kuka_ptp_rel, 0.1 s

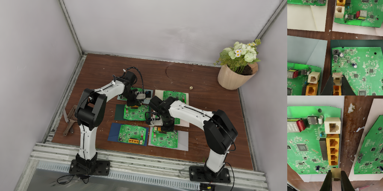R joints 46 106 74 -62 8 -38, 224 -98 49, 1 -18 -98, 100 -8 3, 15. L joints -23 118 84 -43 26 64, 372 76 40, 1 -48 -88, -100 -2 0, 15. Camera -149 36 959, 54 2 -84, 5 -100 2

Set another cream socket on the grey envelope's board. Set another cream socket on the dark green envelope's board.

R: PTP_REL {A1 0.01, A2 -0.09, A3 -0.12, A4 0.13, A5 -0.02, A6 0.01}
R: GRIP(11.6)
L: GRIP(11.4)
